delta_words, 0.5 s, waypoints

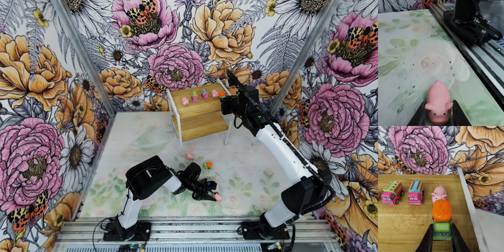R 167 515 594, -29 37 88, 95 0 31, 24. L 135 870 276, 86 42 -28, -31 0 -95, 29. Camera 893, 1 77 64, 100 -1 0

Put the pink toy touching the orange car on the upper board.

R right 2 down 19 away 4 tipnear 2 tipright 1 open 19 L right 1 up 15 away 3 tipaway 1 ccw 1 close 11
